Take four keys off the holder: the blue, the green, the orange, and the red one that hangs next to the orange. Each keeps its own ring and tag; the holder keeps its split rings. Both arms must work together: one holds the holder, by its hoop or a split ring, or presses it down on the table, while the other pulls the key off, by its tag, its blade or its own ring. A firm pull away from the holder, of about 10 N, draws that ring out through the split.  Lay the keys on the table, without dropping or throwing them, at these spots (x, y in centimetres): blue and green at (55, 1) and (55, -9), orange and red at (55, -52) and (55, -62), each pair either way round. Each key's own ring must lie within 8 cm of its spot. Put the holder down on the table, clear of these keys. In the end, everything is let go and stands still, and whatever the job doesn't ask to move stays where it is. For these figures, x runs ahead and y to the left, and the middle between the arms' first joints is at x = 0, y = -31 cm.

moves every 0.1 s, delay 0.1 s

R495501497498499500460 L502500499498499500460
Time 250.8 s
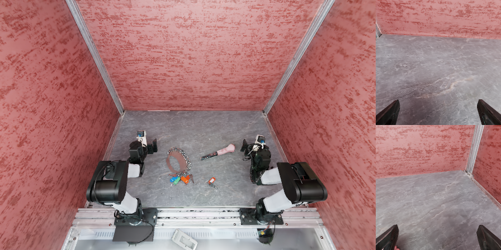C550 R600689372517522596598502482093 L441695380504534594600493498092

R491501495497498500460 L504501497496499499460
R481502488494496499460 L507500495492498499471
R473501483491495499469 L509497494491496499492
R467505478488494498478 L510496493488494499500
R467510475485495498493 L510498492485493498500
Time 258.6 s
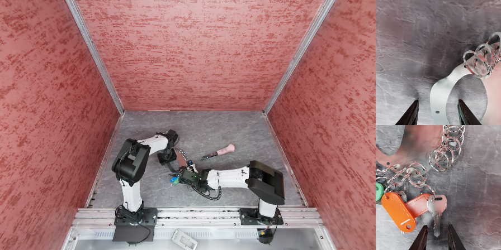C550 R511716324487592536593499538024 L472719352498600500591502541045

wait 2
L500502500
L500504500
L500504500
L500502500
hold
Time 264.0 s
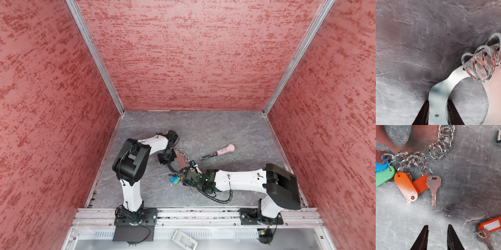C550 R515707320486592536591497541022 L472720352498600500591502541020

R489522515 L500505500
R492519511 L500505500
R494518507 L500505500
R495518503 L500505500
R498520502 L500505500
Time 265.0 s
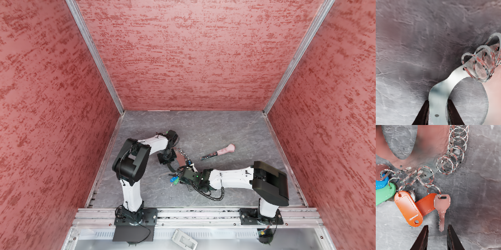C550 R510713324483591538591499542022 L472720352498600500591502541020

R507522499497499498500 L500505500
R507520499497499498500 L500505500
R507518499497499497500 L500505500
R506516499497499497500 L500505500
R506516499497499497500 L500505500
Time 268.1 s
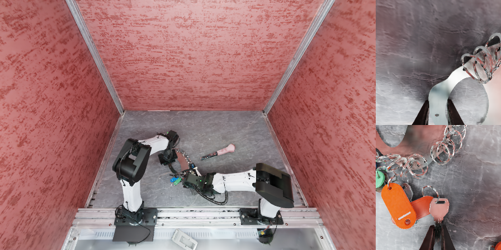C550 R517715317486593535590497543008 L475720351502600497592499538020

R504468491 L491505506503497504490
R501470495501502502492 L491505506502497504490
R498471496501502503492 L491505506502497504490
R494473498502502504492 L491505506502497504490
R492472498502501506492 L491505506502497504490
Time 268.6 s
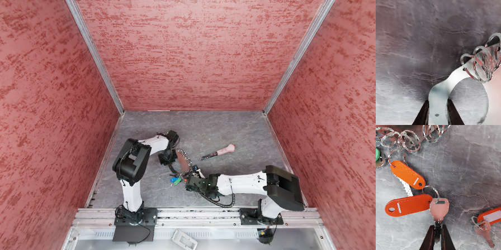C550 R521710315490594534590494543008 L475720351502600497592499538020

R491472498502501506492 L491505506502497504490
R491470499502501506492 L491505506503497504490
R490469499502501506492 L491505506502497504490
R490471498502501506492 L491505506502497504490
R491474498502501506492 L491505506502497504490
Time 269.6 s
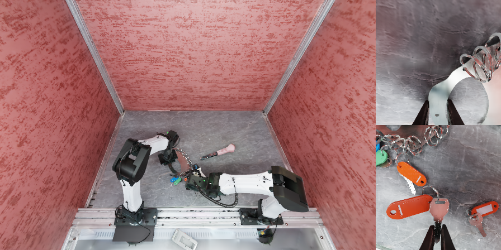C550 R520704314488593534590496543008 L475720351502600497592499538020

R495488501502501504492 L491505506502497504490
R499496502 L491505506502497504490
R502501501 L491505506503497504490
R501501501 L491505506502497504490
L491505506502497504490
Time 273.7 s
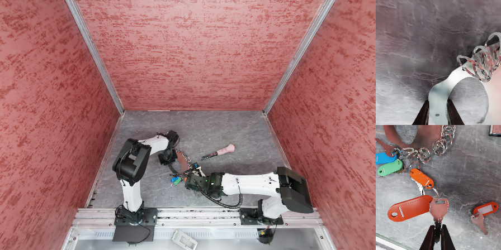C550 R519702314485592536590498543008 L475720351502600497592499539020

R521492525500501500492 L491505506502498504490
R527491530500502502492 L491505506503497504490
R527492531500501502492 L491505506502497504490
R528495530500500502492 L491505506502498504490
R526496530500500502492 L491505506502498504490
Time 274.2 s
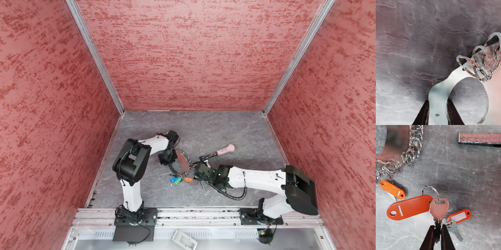C550 R531701326490592537593496537008 L475720351502600497592499539020

R525496530500500503492 L491505506503498504490
R524496531500500504492 L491505506502498504490
R524496532500499504492 L491505506502498504490
R524496532500499504492 L491505506502498504490
R523495531501498504492 L491505506502497504490
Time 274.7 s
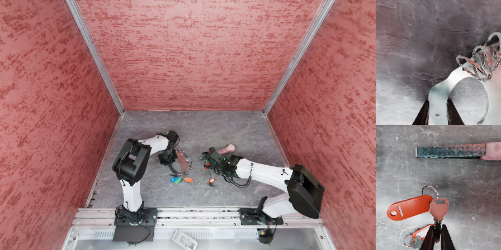C550 R544703338492593536595496531008 L475720351502600497592499539020

R523495531501498504492 L491505506502497504490
R523495531501498504492 L491505506502498504490
R523495533501499504492 L491505506503498504490
R522497533501499503492 L491505506502498504490
R521498535501498503492 L491505506503498504490
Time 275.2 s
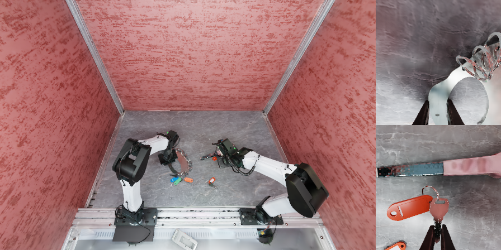C550 R557703350494593536597497526008 L475720351502600497592499539020

R520497537502498503492 L491505506502498504490
R520492541504499504492 L491505506502497504490
R519490543504499505492 L491505506503498504490
R520491543504499505492 L491505506502498504490
R521492543504499504492 L491505506502498504490
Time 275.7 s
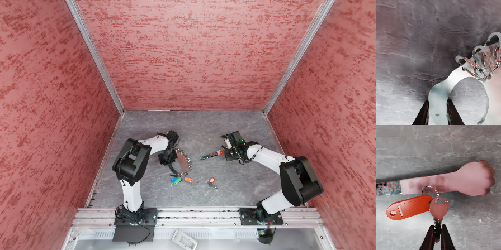C550 R569705362496593535598496521008 L475720351502600497592499539020

R522493542504499504492 L491505506502498504490
R522492542504499504492 L491505506503497504490
R523492543504499504492 L491505506503497504490
R524492543504499503492 L491505506502498504490
R524493542504500503492 L491505506502498504490
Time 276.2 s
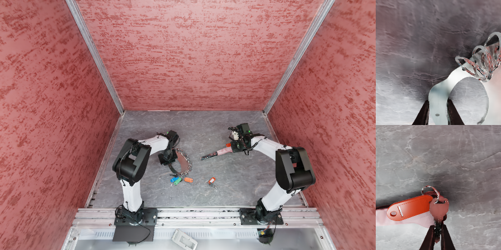C550 R581706375497593536599497517008 L475720351502600497592499539020

R525493541504500503492 L491505506502498504490
R526494540503500503492 L491505506502498504490
R527494540503500503492 L491505506502497504490
R527495539502500503492 L491505506502497504490
R524498536502500503492 L491505506503498504490
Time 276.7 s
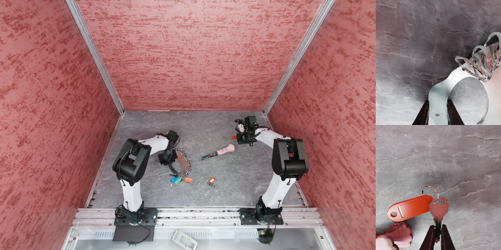C550 R593707390499592538599497512008 L475720351502600497592499539020

R522501533501500503492 L491505506502498504490
R513501523501499503492 L491505506502498504490
R507505520501499504492 L491505506503498504490
R502507518501498504492 L491505506503498504490
R501508521501498504492 L491505506502498504490
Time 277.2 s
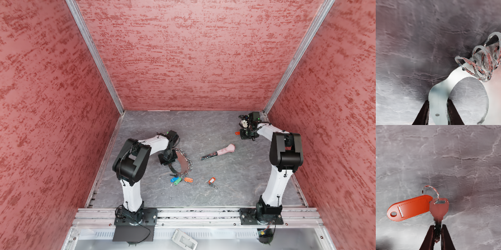C550 R598710398499593538599497511008 L475720351502600497592499539020

R502505519502499503492 L491505506502498504490
R502503518503499503492 L491505506502498504490
R502500516503499503492 L491505506503498504490
R502500518504499503492 L491505506502498504490
R502500517504499503492 L491505506502497504490
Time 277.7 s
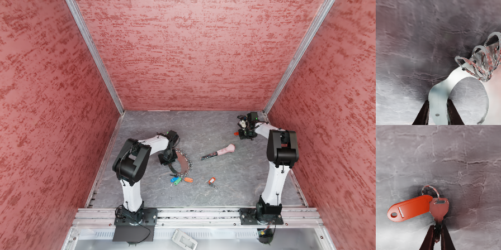C550 R599715401498593536599497511008 L475720351502600497592499539020

R501500517504499503492 L491505506502498504490
R501498516504499503492 L491505506502498504490
R501498515504499503492 L491505506502498504490
R501500512504499503492 L491505506503498504490
R501500510503499503522 L491505506502497504490
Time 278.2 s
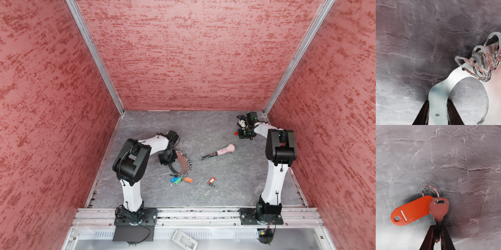C550 R599716404498593537599497511008 L475720351502600497592499539020

R501500509503499503522 L491505506502497504490
R501499508502499503518 L491505506502498504490
R501498508502499503500 L491505506503498504490
R501498507502499503500 L491505506502498504490
R501497507502499503500 L491505506503498504490
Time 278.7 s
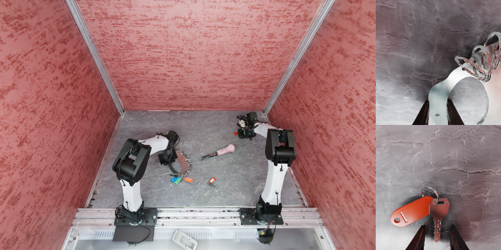C550 R599717404498593537599498511029 L475720351502600497592499539020

R501497507502499502500 L491505506502498504490
R500498506 L491505506502498504490
R500498504 L491505506502498504490
R499498502 L491505506503498504490
R500498501 L491505506502497504490
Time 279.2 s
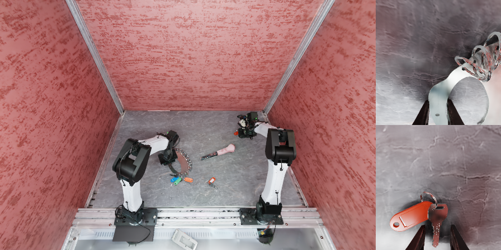C550 R599717405496592538599499512029 L475720351502600497592499539020

R500498501 L491505506502497504490
R500498501 L491505506502498504490
L491505506502498504490
L491505506502498504490
L491505506503498504490
R501493497500500500511 L491505506503498504490
R501487494500500500511 L491505506502497504490
R497478486500499500506 L491505506502498504490
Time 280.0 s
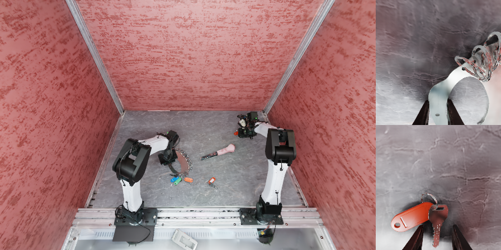C550 R599717406496592539599499512039 L475720351502600497592499539020

R493469478500497500500 L491505506502498504490
R483468469500494500500 L491505506502498504490
R473474464500490500500 L491505506503498504490
R465486461498487500500 L491505506503497504490
R458496460497485500500 L491505506502498504490
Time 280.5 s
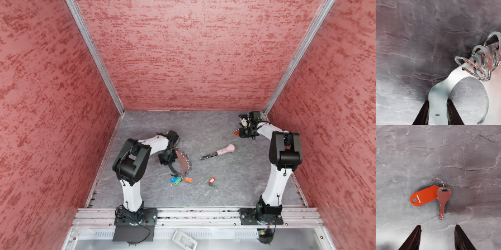C550 R595708398494591540598499518039 L475720351502600497592499539020

R457497461498485501500 L491505506502498504490
R460495463499485501500 L491505506502498504490
R462492466501485501500 L491505506502498504490
R462491468502485500500 L491505506503498504490
R461493466502485500500 L491505506502497504490
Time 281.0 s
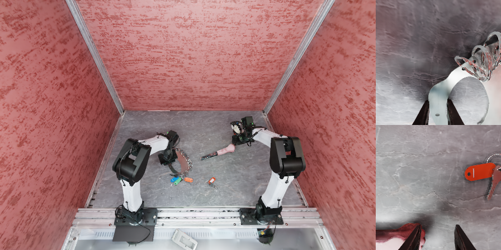C550 R580708385487593535593500536039 L475720351502600497592499539020

R461494465501485500500 L491505506502497504490
R462495465501486501500 L491505506502498504490
R463495466501486501500 L491505506502498504490
R463496464500486501500 L491505506503498504490
R463497464500486500500 L491505506502498504490
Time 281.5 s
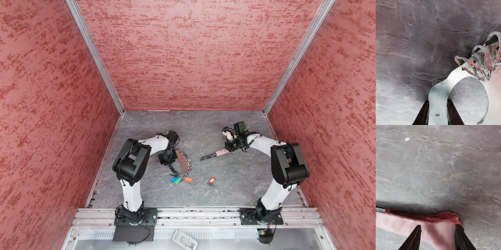C550 R566707374480592533585499553039 L475720351502600497592499539020

R464497464500486500500 L491505506502498504490
R465497463500486500500 L491505506502498504490
R466497463500486500500 L491505506503498504490
R466498463499487500500 L491505506502498504490
R467498463499487500500 L491505506502497504490
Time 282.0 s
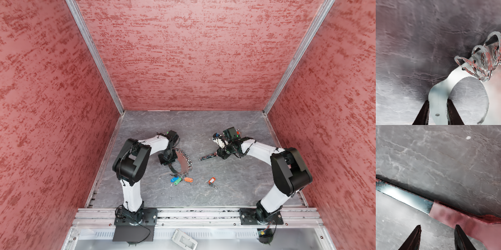C550 R551706363474592529573499568039 L475720351502600497592499539020

R468499462499487500500 L491505506502497504490
R470500461499488500500 L491505506503498504490
R470500461499488500500 L491505506502498504490
R470499462499488500500 L491505506502498504490
R470499463499489500500 L491505506502498504490
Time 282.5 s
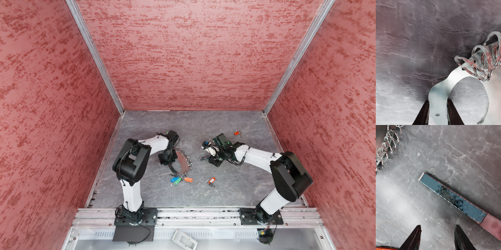C550 R536706351469592523558499581039 L475720351502600497592499539020

R471499464499489500500 L491505506502498504490
R472499464499490499500 L491505506503498504490
R472498465499490499500 L491505506503497504490
R471498466499490499500 L491505506503497504490
R472498469499491499500 L491505506502498504490
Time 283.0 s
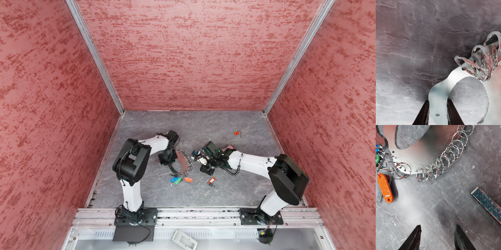C550 R523706338465592517542500591039 L475720351502600497592499539020

R475499473499493499500 L491505506502498504490
R483503479499496498500 L491505506502498504490
R488507482498498497500 L491505506503498504490
R490507485499500497500 L491505506503498504490
R490507487 L491505506502498504490
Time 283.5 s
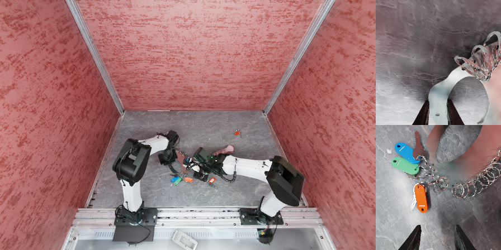C550 R513706330463592513532500595039 L475720351502600497592499539020

R491506488 L491505506502498504490
R493504491500502499500 L491505506502498504490
R494503494 L491505506502497504490
R494502495 L491505506502498504490
R494503495 L491505506503498504490
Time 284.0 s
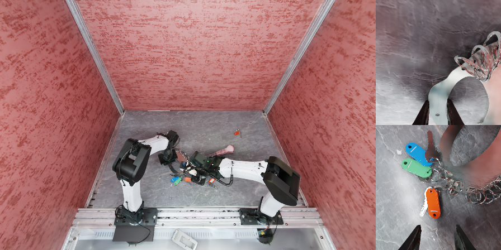C550 R511707326464592512531500595039 L475720351502600497592499539020

R493504494 L491505506502498504490
R494504494 L491505506502498504490
R496503496 L491505506502498504490
R498502498 L491505506503498504490
L491505506502498504490
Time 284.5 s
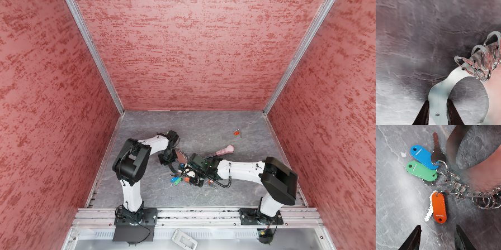C550 R509708325463592512532500595039 L475720351502600497592499539020

L491505506502497504490
L491505506502497504490
L491505506503498504490
L491505506502498504490
L491505506502498504490
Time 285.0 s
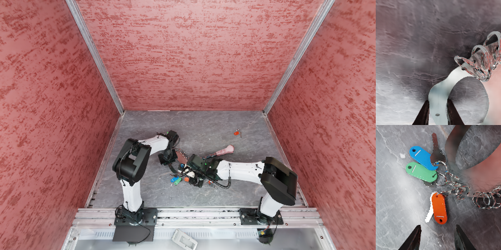C550 R509708325464592513533499594039 L475720351502600497592499539020

L491505506503498504490
R498508500500498500500 L491505506503498504490
R495514500 L491505506502498504490
R496514500 L491505506502498504490
R498514499500497500500 L491505506503498504490
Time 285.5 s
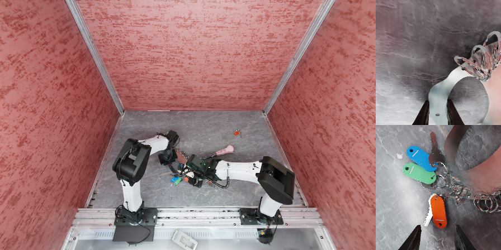C550 R508711325465593513533500594039 L475720351502600497592499539020

R499512499 L491505506503498504490
R500514498 L491505506502498504490
R503514496 L491505506502498504490
R505515495499497498500 L491505506502498504490
R506514495499497498500 L491505506502497504490
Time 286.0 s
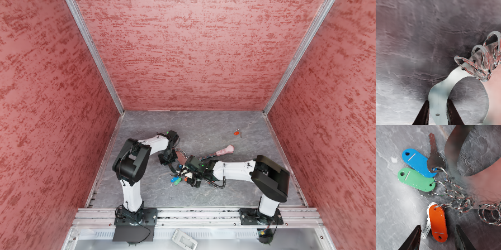C550 R506714326463592514533499594039 L475720351502600497592499539020

R506515495499498498500 L491505506502497504490
R507515495499498498500 L491505506502498504490
R507515494499498498500 L491505506502498504490
R507512495499498498500 L491505506503498504490
R507510495499498498500 L491505506503498504490
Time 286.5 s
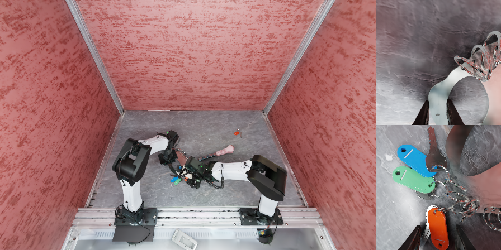C550 R506717326463592514533499594039 L475720351502600497592499539020

R507508495 L491505506502498504490
R507508495499498498500 L491505506502498504490
R508508494499498498500 L491505506503498504490
R508508494499498498500 L491505506503498504490
R508508494499498498500 L491505506502498504490
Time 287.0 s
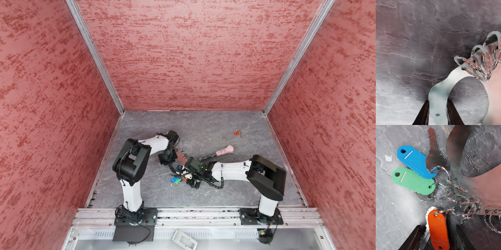C550 R505717326462591514533499594039 L475720351502600497592499539020

R509508494498498497500 L491505506502498504490
R509508494498498497500 L491505506503498504490
R509508494498498497500 L491505506502498504490
R509508494498498497500 L491505506502497504490
R510508494498498497460 L491505506502498504490
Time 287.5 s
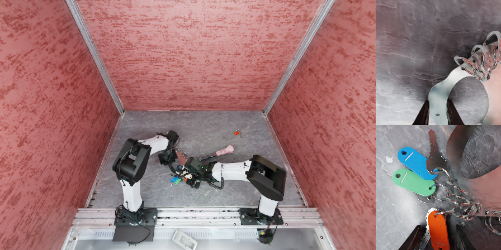C550 R505717326461591514533499595039 L475720351502600497592499539020

R510508494498498496460 L491505506503498504490
R511508495498499496480 L491505506503498504490
R510508496498499496480 L492505505502498504490
R510508496498499496480 L492505505502498504490
R507505497498499496490 L492505505502498504490
R505501498498499496490 L492505505502498504490
R504499497498504496490 L492505505502498504490
R504496495498508496490 L492505505502498504490
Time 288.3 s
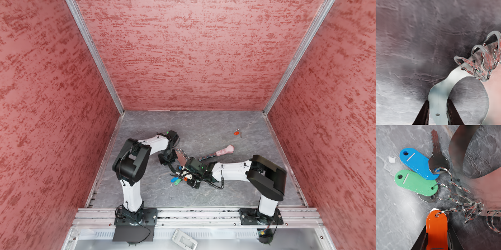C550 R505717326461591514532499595021 L474720351502600498592499539020

R507495491498516496490 L492505505502498504490
R509494486498523497490 L492505505502498504490
R512493481497525498490 L492505505502498504490
R515492478497526499490 L492505505502497504490
R520491475495523498490 L492505505502497504490
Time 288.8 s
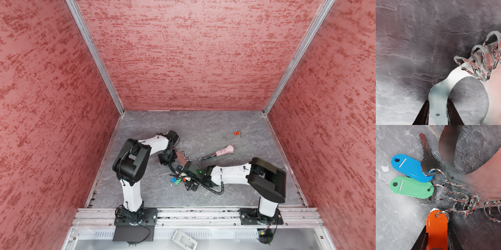C550 R504716324465590525552497585021 L475720350503600497593499537020

R524491472495521497490 L491505507503496504490
R527492471494518496490 L488505510504496506490
R521488479497518498490 L488505509504496505490
R515482488500519501490 L488505509504496505490
R513479490501518501490 L488505509504497505490
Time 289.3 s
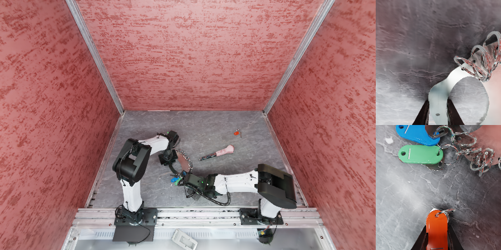C550 R511715312474593525566499575021 L475720350503600496593498538020

R511475493501514501490 L488505509504497505490
R509473498502510501490 L488505509504497505490
R506472502502508502490 L489505509504497505490
R501471504502506503490 L489505509504497505490
R498471504502504503490 L489505509504497505490
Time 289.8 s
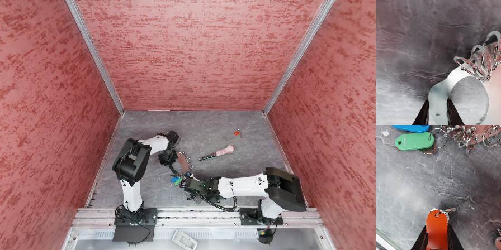C550 R515711309478594527573498568021 L475720350503600496592498538020

R496472504503504503490 L489505509504497505490
R496474504503503503490 L489505509504497505490
R497475504503503503490 L489505509504497505490
R496474504503503504490 L489506509504497505490
R496474504503503504490 L489505509504497505490
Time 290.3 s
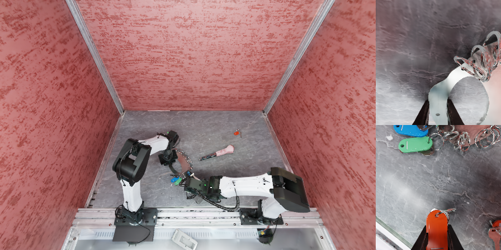C550 R515707309479594527574497567021 L475720350503600496592499538020

R495476504503502504490 L489505509504497505490
R495479504503502504490 L489505509504497505490
R495481505502502504490 L489505509504497505490
R495481505503502504490 L489506508504497505490
R494481505503502505490 L489505508504497505490
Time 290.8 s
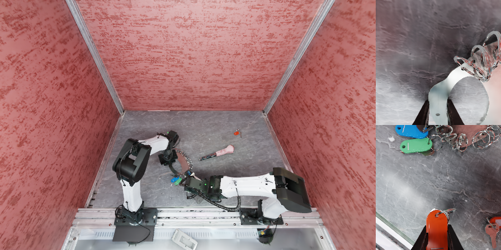C550 R515706309479594527574497567021 L475720350503600496592499538020

R494481505503502505490 L489505509504497505490
R494483504502502505490 L489505509504497505490
R496490503501502503490 L489505508504497505490
R500497502 L489505508504497505490
R502502501 L489505508504497505490
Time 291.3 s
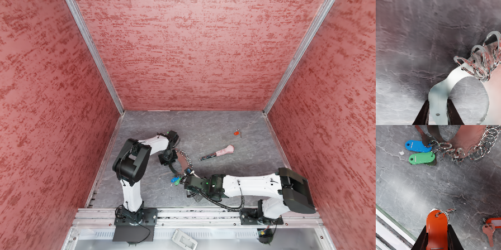C550 R513701310475592529575499566021 L475720350503600496592499538020

R502502501 L489505508504497505490
L489505508504497505490
L489505508504497505490
L489505508503497505490
L489505508503497505490
L489505508504498505490
L489505508503498505490
L489505508503498505490
L489505508503497505490
L489505508503497505490
L489505508503497505490
L489505508503498505490
L490505508503498505490
L490505508503498505490
L490505508503497505490
L490505508503498505490
L490505508503498505490
L490505508503498505490
L490505508503498505490
L490505508503498505490
L490505508503498505490
L490505508503498505490
L490505508503498505490
L490505508503498504490
L490505508503498504490
L490505508503497504490
L490505508503497504490
L490505508503497504490
L490505508503498504490
L490505507503498504490
L490505507503498505490
L490505507503498505490
L490505507503498504490
L490505507503498504490
L491505507503498504490
R502499504 L496502503501499502490
R505497508 L501498499500500500490
R512495519 L500497499500500500514
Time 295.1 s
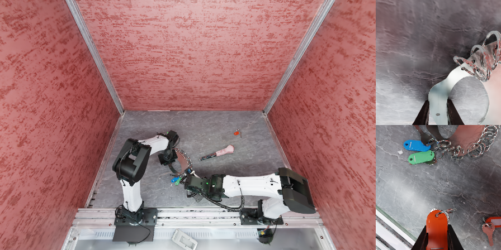C550 R514701310476593529575499566021 L475720350503600497592499539020

R517492527501501500490 L500496499
R521490534501502500490 L500496499500500500510
R522489535501502501490 L499496499
R523491535501501501490 L499494498499500500508
R525493534501501500490 L500493498499500500509
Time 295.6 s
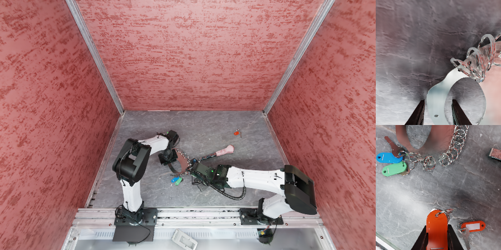C550 R522700323478593530580499560021 L475720351503600498592498539034

R523492534501501501490 L500488498499500500486
R521491535501501501490 L500482498499500500481
R521491535501501502490 L501472499500501499490
R520491535502501502490 L502462501501502499500
R519490536502500502490 L502462500504508497500
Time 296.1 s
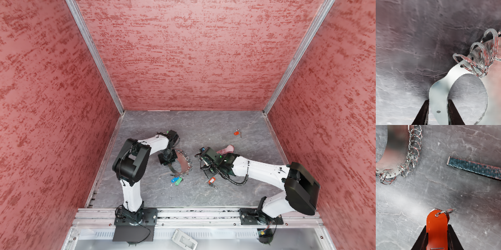C550 R534700338482593531584498554021 L475718350502600495592500538021

R518489538502500502490 L502466499505514496500
R517488539502501502490 L501477495505520495500
R515488541502501502490 L501485492505524495500
R515490541502501502490 L501490490505527494500
R516491541502501502490 L504491492506528493500
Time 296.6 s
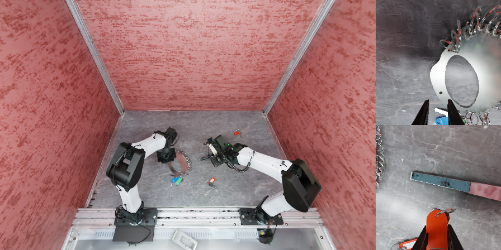C550 R544698352484593533588498548021 L473712348504600498598497518021

R517492541502501502490 L507489496508529491500
R517492542502501502490 L508489498509529490500
R517495543502500502490 L508489498509529490500
R516498543502500502490 L509489499509530490500
R517501542502500501490 L509490499509530490500
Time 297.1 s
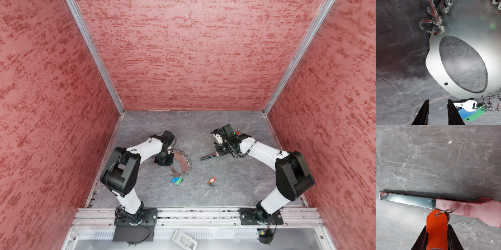C550 R554699367485593534591499542021 L473712345510600502598491484021

R517502542503501501490 L510490498509530490500
R517501543503501502490 L509490498509530490500
R518501544503501502490 L510489498509530489500
R518501546503501502490 L510489499509530489500
R518502545503502502490 L511489498509530489500
